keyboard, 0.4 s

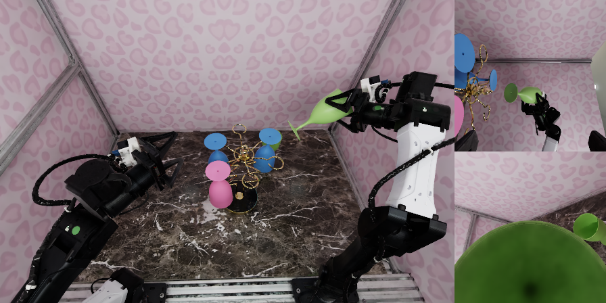R 317 426 515, -66 38 65, 57 82 10, 79. L -124 415 347, 62 1 79, 1 -100 0, 93. Camera 858, 0 77 64, 100 0 0

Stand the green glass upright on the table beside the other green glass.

R> d19 f39 w26 i2 l10 x14
